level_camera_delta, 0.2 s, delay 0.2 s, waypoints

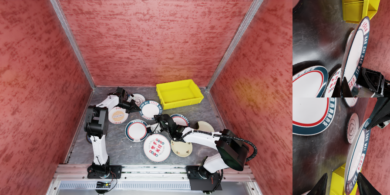R 81 768 432, -41 55 73, -28 -83 48, 47. L -44 765 509, 85 53 -1, 53 -85 4, 4. Camera 889, 1 77 64, 100 -1 0

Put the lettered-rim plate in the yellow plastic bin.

R498499506500500501479 L500501500501500500496
